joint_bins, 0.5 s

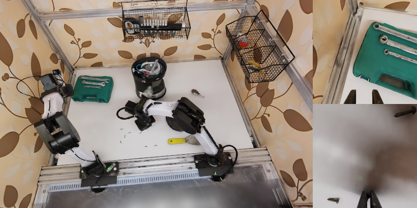R joints 57 126 94 -58 0 30, 222 46 13, 0 0 -100, 46 -89 0, 4. L joints 25 95 73 -25 11 11, 424 474 174, 69 13 -71, 18 -98 -1, 19. Camera -190 -1 956, 52 -2 -86, -8 -100 -2

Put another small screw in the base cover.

118 93 115 121 129 105 0 128 128 128 128 128 128 51
